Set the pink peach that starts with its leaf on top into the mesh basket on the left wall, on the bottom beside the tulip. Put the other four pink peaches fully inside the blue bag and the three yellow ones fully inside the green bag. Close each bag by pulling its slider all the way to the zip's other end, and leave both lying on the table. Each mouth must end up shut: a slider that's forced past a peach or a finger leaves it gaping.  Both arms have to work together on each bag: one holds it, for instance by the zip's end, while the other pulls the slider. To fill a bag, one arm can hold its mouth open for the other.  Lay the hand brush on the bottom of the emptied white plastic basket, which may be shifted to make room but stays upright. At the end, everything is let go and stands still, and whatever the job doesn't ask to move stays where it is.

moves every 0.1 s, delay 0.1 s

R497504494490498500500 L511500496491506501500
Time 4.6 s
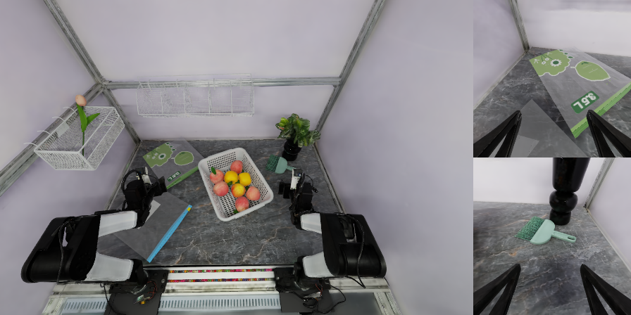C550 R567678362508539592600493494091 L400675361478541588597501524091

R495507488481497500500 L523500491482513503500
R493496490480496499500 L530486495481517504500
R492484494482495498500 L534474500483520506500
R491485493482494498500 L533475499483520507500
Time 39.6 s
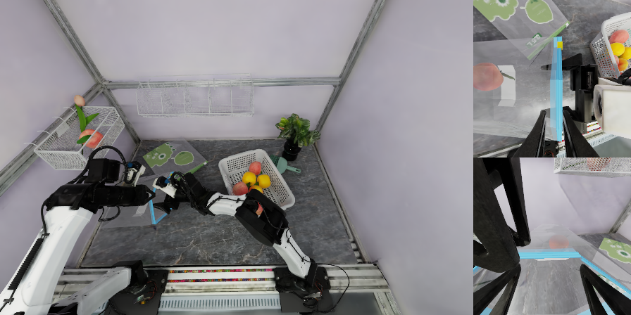C550 R418658330402517508508500600090 L421644324524587544597476494021

R519493498499499499500
R539487495498498498500
R558486494495500494500
R567477497494501492500
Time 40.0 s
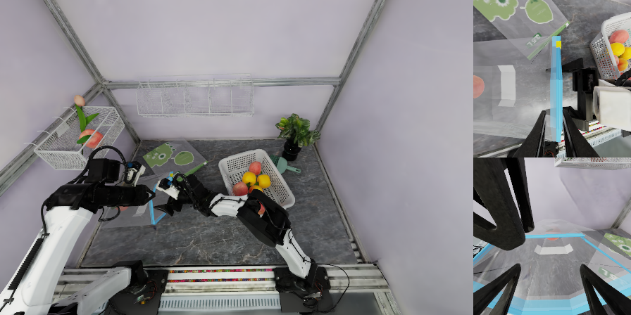C550 R426661328403522507508504600090 L421644324524587544597476494021

R565471496492503489500
R562478491489504485500
R562494488485505479500
R563508488481506475500
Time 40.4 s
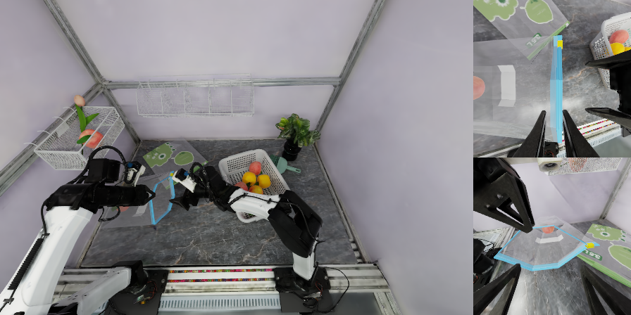C550 R443648330405530512516509598090 L421644324524587544597476494021

R566519489479507472500
R569523491478509470500
R568519491479509470500
R567510490480508472500
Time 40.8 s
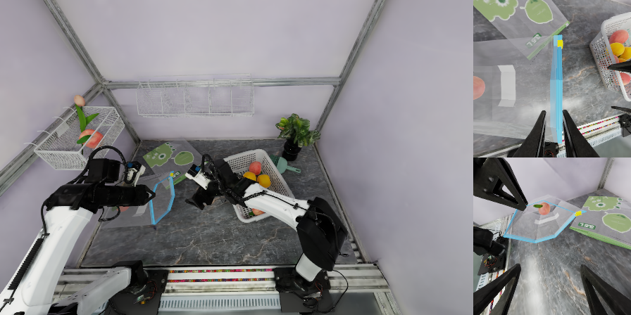C550 R460652330418555513529523593090 L421644324524587544597476494021

R567505489481508473500
R569505488481508473500
R570505486481508473500
R570505484480507474500
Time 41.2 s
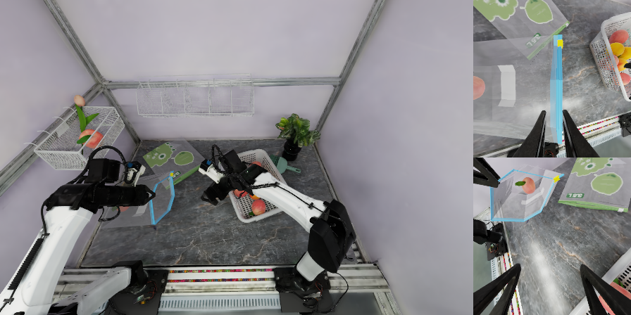C550 R477652332434574510545528585090 L421644324524587544597476494021

R574506485480507474500
R576509485480507475500
R582514485479506474500
R585518484478506474500
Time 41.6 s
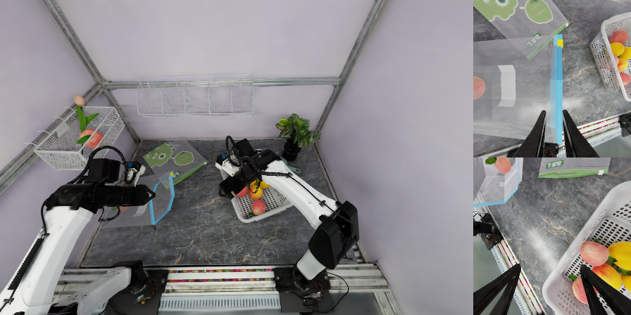C550 R497651334452587506561528574090 L421644324524587544597476494021

R586518488481505477500
R586516492483504479500
R571520496488502484500
R555525499491501488500
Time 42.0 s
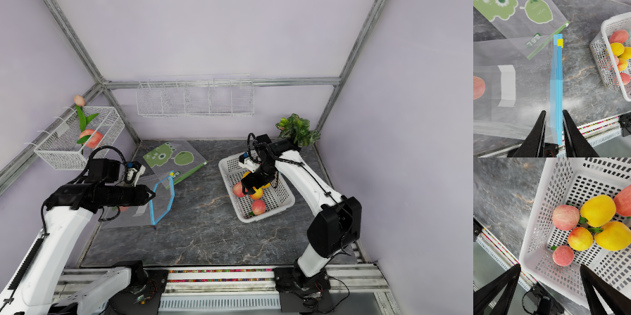C550 R522656339470595500574523563090 L421644324524587544597476494021

R530539483489498492500
R513552467486497494500
R504541468487496496500
R501520479493497498500
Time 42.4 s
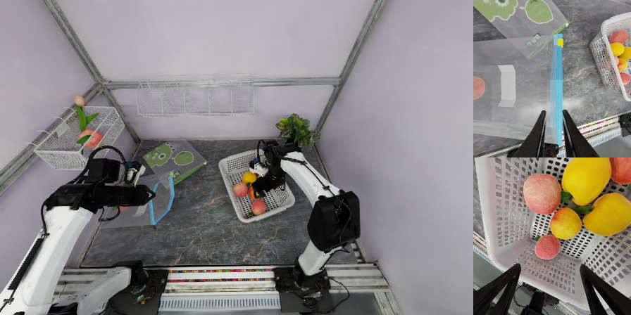C550 R529669334478597490576524561090 L421644324524587544597476494021

R501503490497498500500
R502501488497499500500
R503501486495499500500
R504501485495499500500
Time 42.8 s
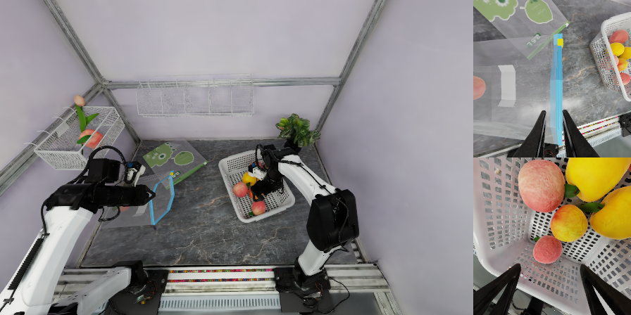C550 R528670335477597492575523562090 L421644324524587544597476494021

R503500485495499500500
R503499487496499500500
R502497491
R501496495
